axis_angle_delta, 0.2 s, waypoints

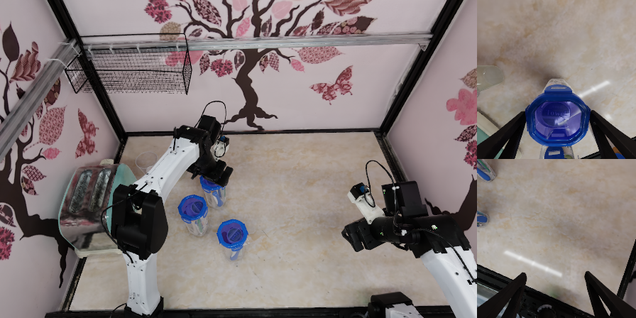R 199 -258 187, 45 19 -87, 39 -92 0, 83. L 407 145 149, 21 -12 -97, -49 -87 1, 91. Camera -125 51 882, 64 1 -77, -1 -100 -2

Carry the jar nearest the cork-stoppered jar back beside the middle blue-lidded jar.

right position: 0.0 0.0 0.0; rotation: 0.23 -0.97 0.02 0.1; gripper: 8.2
left position: 1.0 0.0 4.0; rotation: 0.75 0.61 -0.26 1.0; gripper: 9.2
